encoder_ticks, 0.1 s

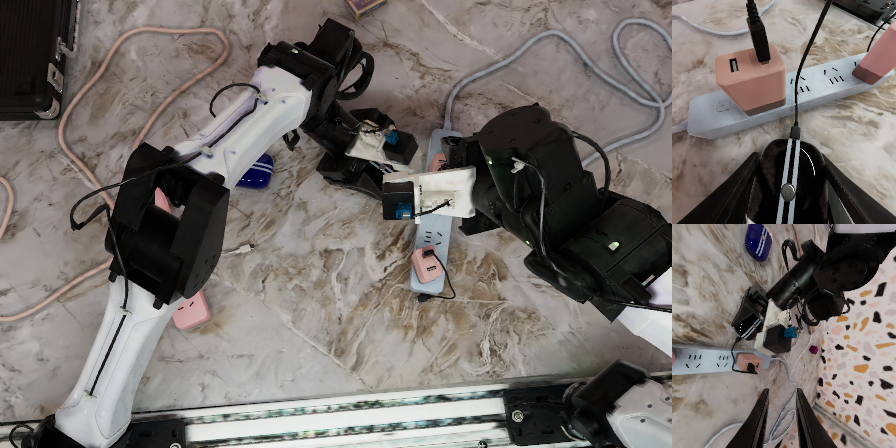R joints 33 69 54 -32 7 -67, 295 -140 185, 64 27 -72, 74 3 67, 27. L joints -36 151 124 -61 50 87, 335 -87 13, -42 -64 -64, -84 55 0, 59. Camera 73 13 813, 24 -3 -97, -9 -100 1
2423,2834,2658,1684,2126,1281,27,1637,3767,3456,1357,2613,3036,59

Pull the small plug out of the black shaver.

2423,2834,2658,1684,2126,1281,28,1638,3760,3455,1349,2595,3037,18
